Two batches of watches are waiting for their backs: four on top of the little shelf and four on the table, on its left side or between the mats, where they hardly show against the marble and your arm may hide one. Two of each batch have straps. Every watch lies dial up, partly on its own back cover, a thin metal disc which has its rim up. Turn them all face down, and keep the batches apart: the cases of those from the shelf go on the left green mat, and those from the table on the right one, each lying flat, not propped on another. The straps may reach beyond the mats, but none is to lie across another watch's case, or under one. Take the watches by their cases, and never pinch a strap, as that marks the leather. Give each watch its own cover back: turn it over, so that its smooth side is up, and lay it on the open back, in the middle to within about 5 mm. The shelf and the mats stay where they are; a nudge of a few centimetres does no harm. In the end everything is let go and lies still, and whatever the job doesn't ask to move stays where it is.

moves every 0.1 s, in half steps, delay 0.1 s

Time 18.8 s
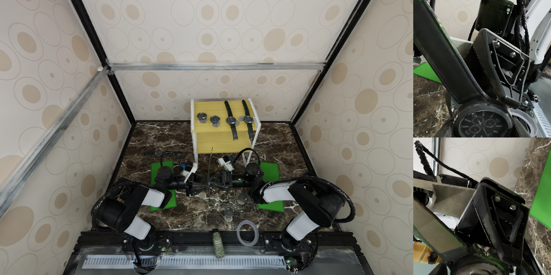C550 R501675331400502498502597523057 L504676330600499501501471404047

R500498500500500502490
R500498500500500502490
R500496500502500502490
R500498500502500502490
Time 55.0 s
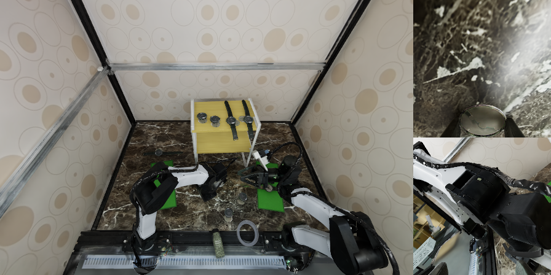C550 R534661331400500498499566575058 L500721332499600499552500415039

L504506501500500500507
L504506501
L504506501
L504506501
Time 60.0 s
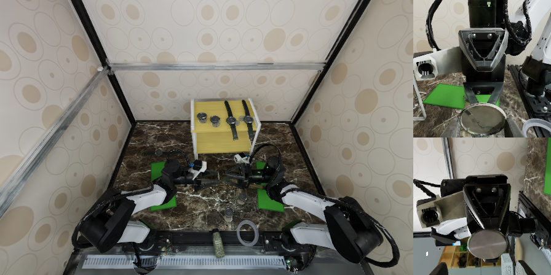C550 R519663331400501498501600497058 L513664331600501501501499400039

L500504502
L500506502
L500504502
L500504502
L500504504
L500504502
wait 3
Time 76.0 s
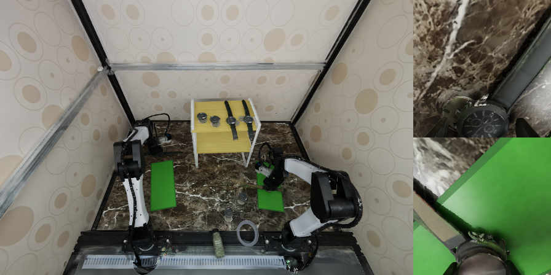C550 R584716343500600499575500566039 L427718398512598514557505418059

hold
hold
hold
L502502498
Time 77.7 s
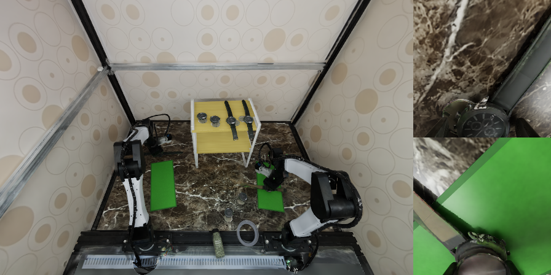C550 R584716343500600499575501566043 L427719399512598515556506417057

R500498500502500500506 L500498500500500500490
R500496502 L500498500500500500490
R500496502 L500500500500500500490
R500496502 L500498500500500500490
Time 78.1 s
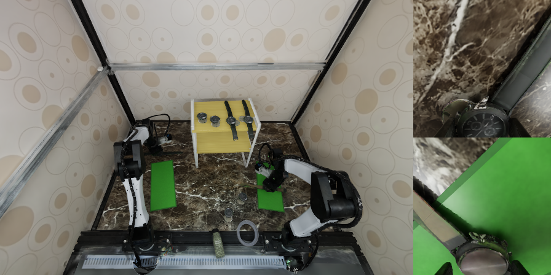C550 R584717343500600499575501566050 L427719399512598515556506417044

R500496502 L500500500500500500490
R500496502 L500500500500500500495
R500496502 L500498500500500500495
R500496502 L500498500500500500495
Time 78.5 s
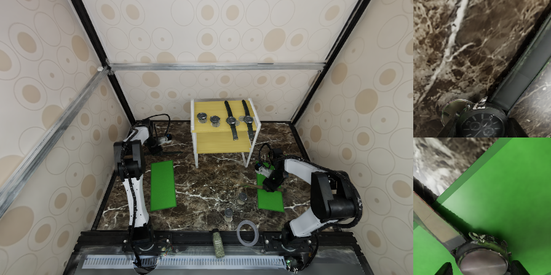C550 R584717343500600499575501566050 L427719399512598515556506417044

L500498500500500500505
hold
hold
hold
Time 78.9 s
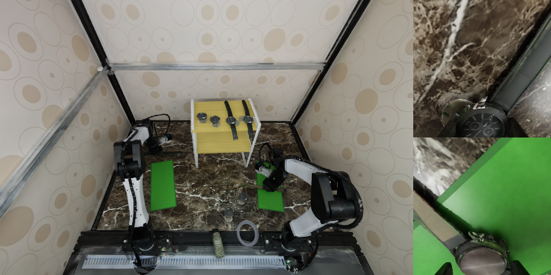C550 R584716343500600500575500566050 L427719399512598515556506417044

hold
R500490500 L498484502
R500482500 L500470502
R500464500 L499440504
R500450500 L499412508
R494438503498500502500 L500386502506498499500
R488436499497502504500 L503374490506496497500
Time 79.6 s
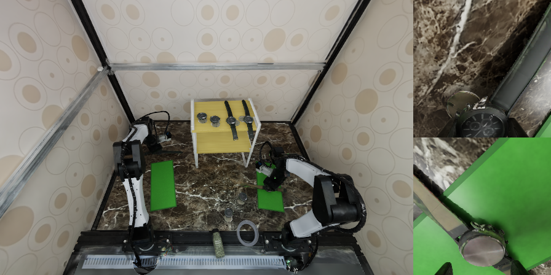C550 R584711344500600501575499566050 L427712400513598514556505417044

R473450491493506511500 L512390454505490493500
R458464483490510517500 L520406433507484489500
R457478481490508517500 L520432437507482489500
R450480484491512525500 L522450437508474481500
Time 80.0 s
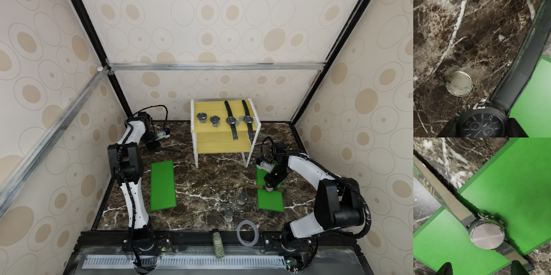C550 R581705343495600499577505564050 L430699390516598514559502419044

R442476487494516531500 L523464441509466475500
R451478492495514527500 L519472457509470479500
R445476493495514529500 L517462462511466476500
R440478489492516533500 L520458467515462472500
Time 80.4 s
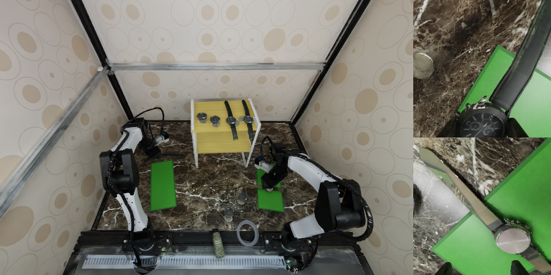C550 R575704341484599497580515558050 L433697380523596516569496427044

R432476488493518537500 L527460444510458465500
R428474485491518541500 L531456440507454461500
R427472483491520541500 L534454445505454459500
R427474481489520544500 L536458447503456457500
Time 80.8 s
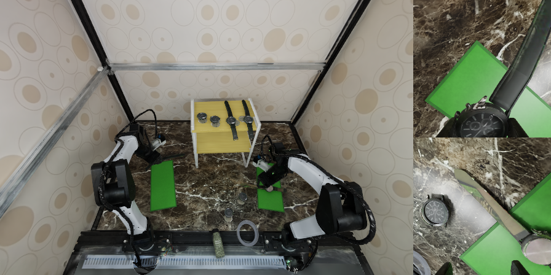C550 R567701339468595497581529551050 L437694368534591522580484443044

R427474481489520544500 L538462445499458456500
R427474483490520546500 L539464443496460454500
R428470485490520546505 L543462442492462453500
R428468487492520545505 L545462442490464453500
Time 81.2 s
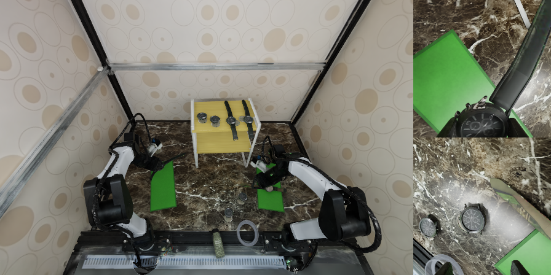C550 R558698336451587497579546540051 L443691357547585526585465460044

R428464489492520547505 L547462440486466451500
R428462491492520547500 L548464436482466450500
R429458493492520547500 L550464433476468449500
R429454495494518547500 L554464433474472449500
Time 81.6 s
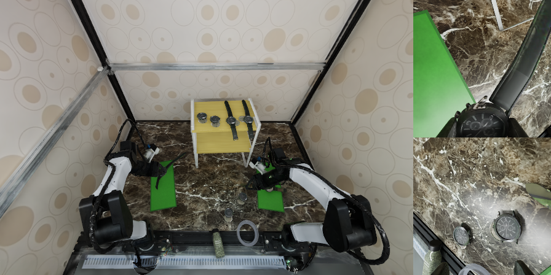C550 R550694333436577500573561530056 L449687347559576528581446478044

R431450494494518547505 L556464433470474449500
R433448496494518549505 L560462432468476450500
R435446496494518549500 L562460434466478450500
R435442498494518549500 L564460434462480450500
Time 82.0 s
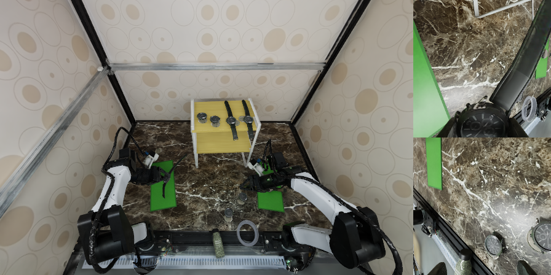C550 R542690330423564505563575520060 L456683338570566526569428496044

R437436500494518549500 L569460437460482451500
R438432502496518549500 L575460438456484451500
R440428503496518549506 L580456444454486451500
R442426505498520549506 L581454452452488454500
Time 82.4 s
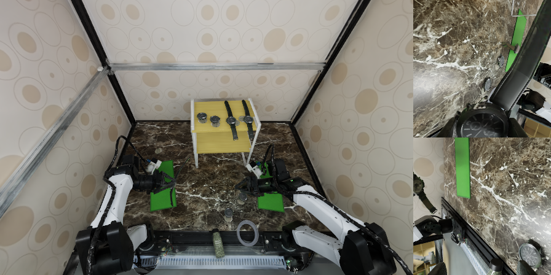C550 R534685327413549511550586510062 L466678328580556520554417514044

R442420507498520549500 L582452466448490454500
R445416509500522548500 L584452480448490456500
R450412516502524546500 L584452498446490458500
R454410520504526546500 L584452512447492462500
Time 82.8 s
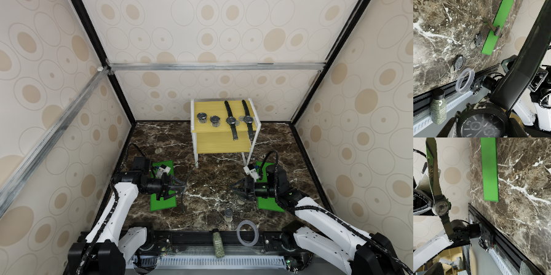C550 R526679324407533516533594502065 L479674322589545509539415536044

R458410521504528548500 L580450528445494464500
R462412521504528550500 L577452539445496466500
R467416524506528546500 L568456542448500468500
R469414526507526543500 L559458541450502470500
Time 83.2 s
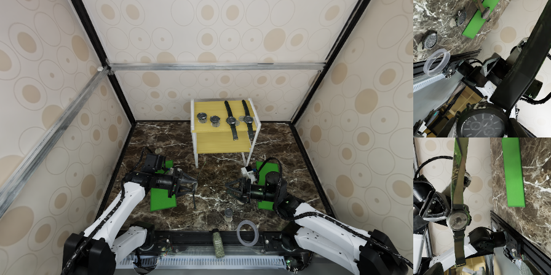C550 R520673323405519524518598495065 L491671325594534499528425560044

R479426527510520533500 L540458529467502476500
R481436527511516527500 L537452524471506477500
R481446525511512521500 L535452520471510477500
R478454519512508517500 L530456518475512479500
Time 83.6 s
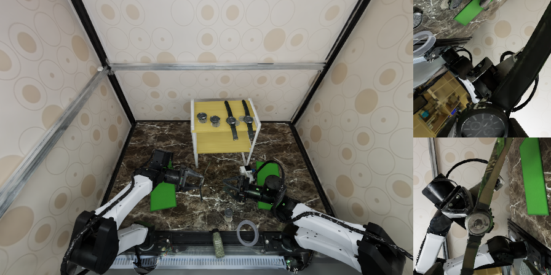C550 R517669325405511530509599493065 L497670329596526492523439576044

R476452517512506517500 L528458515480512482500
R476446519516506516500 L523458509484510484500
R474444519516506518500 L523458507486512484500
R478438519518506518500 L519464506488510485500
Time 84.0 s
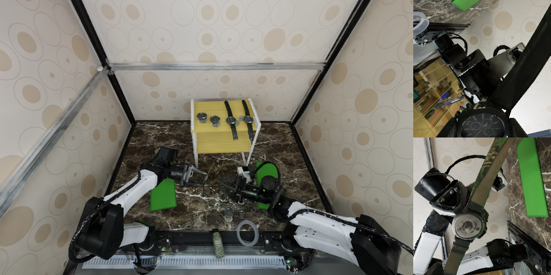C550 R515671326406513531510599490065 L500668331597520486523448582044

R478434519518504518500 L519466506492508487500
R476432519518504518500 L521466503497508488500
R474436519516504518500 L522466501499508490500
R478440517516502516500 L516472502499506492500
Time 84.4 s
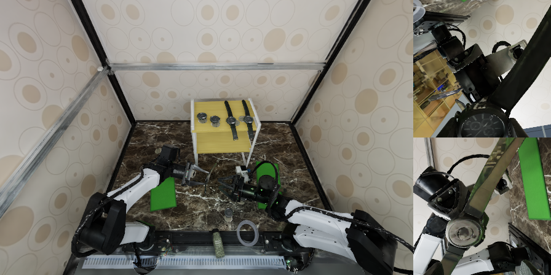C550 R512671327406512531509599491065 L502667331597517483523452585044

R486442514516502516500 L510474503501506492500
R490438513516502518500 L506476503503504492500
R489440511516502518500 L504476503503504494500
R489442511516502516500 L504476501505504493500
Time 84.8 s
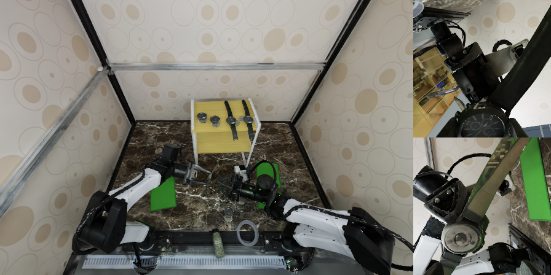C550 R512670327406511531509599491065 L503667331597516482523454585044

R489444511516502516500 L504478501505504493500
R491448511514502514500 L504480501503504494500
R495460507511502511500 L502484502503504496500
R498476502509502507500 L502490500
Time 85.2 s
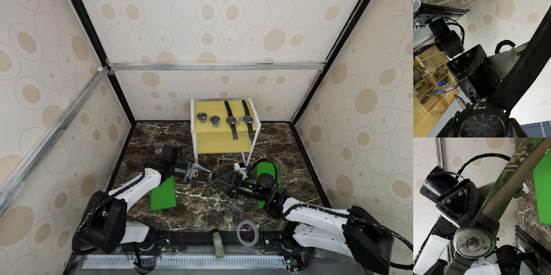C550 R511665329406505533504600496065 L504664331597514481523452585044

R500490500504502503500
L500504498
L500506498
R500504500 L498506498
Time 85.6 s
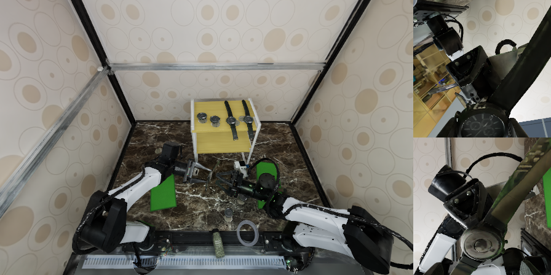C550 R510663329406502533501600498065 L504663332597513480524451584044

R500504498 L498504498
R500504498 L500504498
R500506498
R502506500
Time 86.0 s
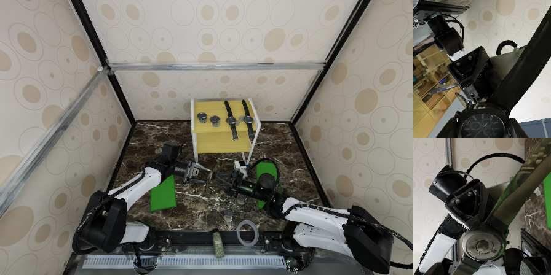C550 R510663329406502534501600498065 L504664331597514480524451584044

R500504500
R500504500
R502504500
R500504500
R500504500
R500504500
R500504500
R500504500
R494504501
R488504503
R481504506
R475498509
R477486511502500504500
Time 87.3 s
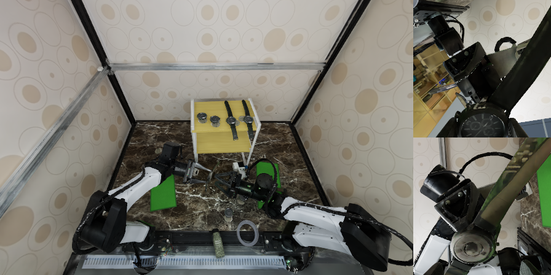C550 R508667329406506533505600495065 L504664331597514480524451584044

R479476511505500507500
R481474510505500509500
R479476509505500509500
R479476509505500507500
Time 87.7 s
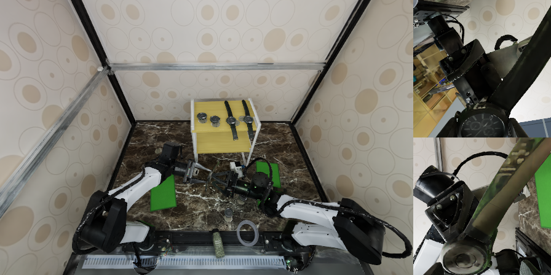C550 R506667330406507532506600495065 L504664331597514480524451584044

R479472509505502507500
R481472506505500507495
R484472504505500507495
R486472502505498507494 L503500496
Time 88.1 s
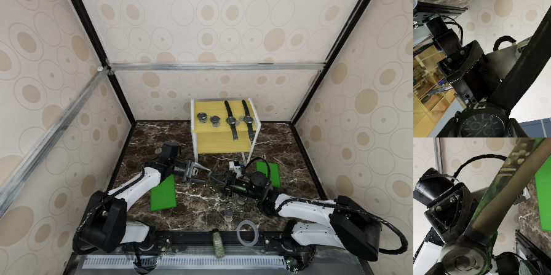C550 R505667331406506534505600495061 L503664332597514482523451584044

R486476502503498508500 L503500494
R486476502503498508500 L505500493
R486476500503498508500 L505500493
R486476500503498508500 L505500493
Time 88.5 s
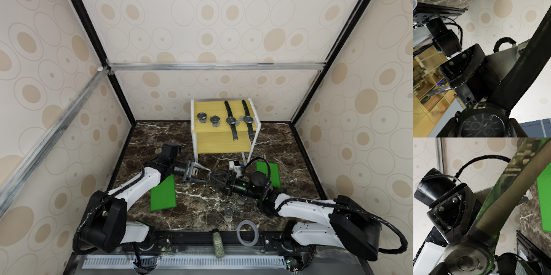C550 R505667331406506534505600496059 L503664332597514482523451584044

R486476500503498508500 L505500493
R486476500503498508495 L505500493
R486476500503498508495 L505500493
R488478499503498506490 L505500493
R488480499503498506490 L505500493
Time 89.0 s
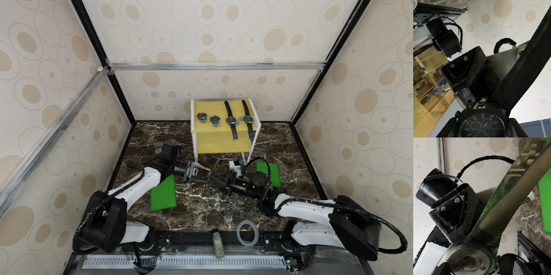C550 R505666331406505534504600497051 L503664332597514482523451584044

R488484499501496506490 L505498491
R488488498500496504490 L505498491
R488488498500496504490 L505498491
R488492499498498502490 L505496491
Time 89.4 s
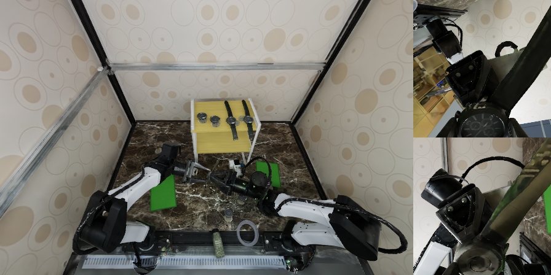C550 R505664331406503535502600498036 L503665333597515483522451585044

R490494499498498502492 L505496491
R490498499 L505494491
R490500497 L505494491
R490500497 L505494491
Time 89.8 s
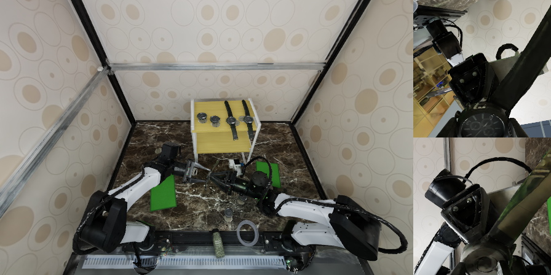C550 R505663332406502535502600499029 L503665333597515483522452585044

R490500497 L505494491
R490500497 L505494491
R490500497 L505494491
R490500497 L505494491
R490500497 L505494491
R490500497 L505494491
R490500497 L505494491
R490500497 L505494491
R490500497 L505494491
R490500497 L505494491
R501500494 L505494491
R513500490 L505494491
R536502481498496498509 L505494491
R557502473498496498509 L505494491
R549508476498498498506 L500494498
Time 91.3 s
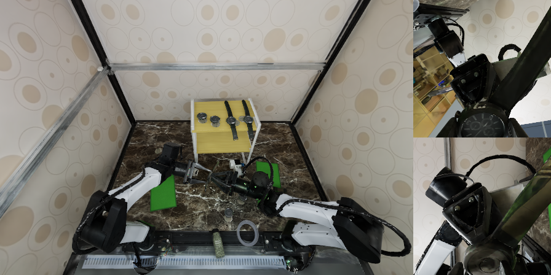C550 R508662330406501534501600499036 L504665331597515480524452584044

R548514478498498498520 L495494505
R542524483495498495520 L495496505
R542526483495498495511 L497496504
R519518490496498497510 L497498504
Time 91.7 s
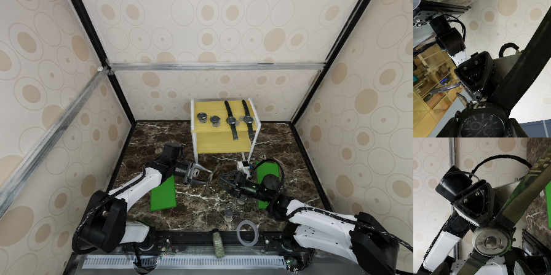C550 R515661328406500535500600500056 L504664331597514479525452584044

R495518495496496497510 L499498504
R482524502495496495506 L499498504
R482514504
R486496502
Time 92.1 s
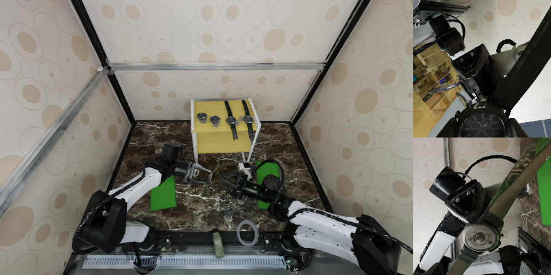C550 R514666328406506533505600495065 L504664331597514480524452584044

R488480503507500505500
R485472506507500507500
R483474510507502507500
R485474510507502507500
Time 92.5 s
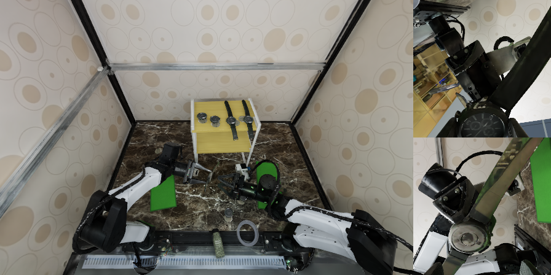C550 R512667327405507532506600495065 L504664331597514480524452584044

R491474509507502509500
R497474506507502509500
R499474506507502509500
R500474504507502507500
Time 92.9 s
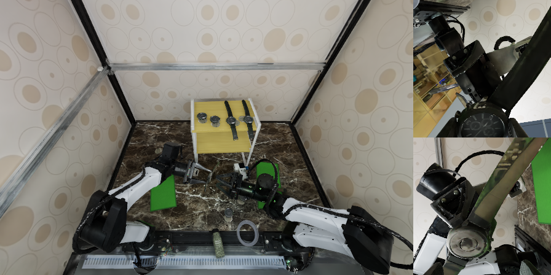C550 R511666328405507532505600495065 L504664331597514480524452584044

R500476504507502507500
R500480504507502505500
R500484504505502505500
R500490502
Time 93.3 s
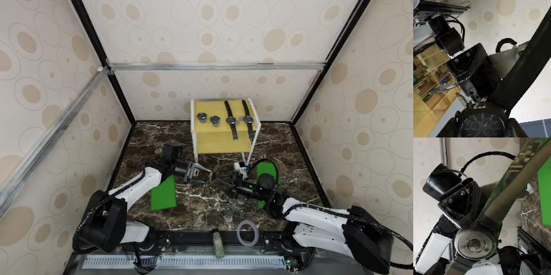C550 R510664328406503533503600497065 L504664331597514480524452584044

R500494500
hold
hold
hold
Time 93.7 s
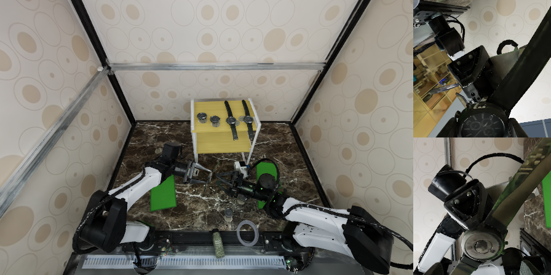C550 R510663329406502533502600498065 L504664331597514480524452584044

R494502501
R488502503
R482502504
R481504506
R483504506498500500500
R485504508
